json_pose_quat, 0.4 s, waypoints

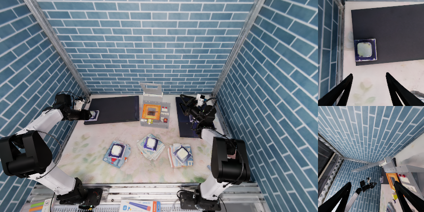R 472 -218 257, 73 67 8, 19 -10 -98, 93. L 427 417 126, 51 2 -86, 6 -100 1, 73. Camera -30 -91 800, 64 1 -77, 3 -100 1
{"right": {"position": [0.472, -0.218, 0.257], "rotation": [0.638, -0.647, 0.208, -0.362], "gripper": 0.093}, "left": {"position": [0.427, 0.417, 0.126], "rotation": [0.003, -0.965, -0.029, -0.262], "gripper": 0.073}}

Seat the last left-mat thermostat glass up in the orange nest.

{"right": {"rotation": [0.638, -0.647, 0.209, -0.361], "gripper": 0.094}, "left": {"position": [0.453, 0.433, 0.115], "rotation": [0.007, -0.955, -0.038, -0.293], "gripper": 0.074}}
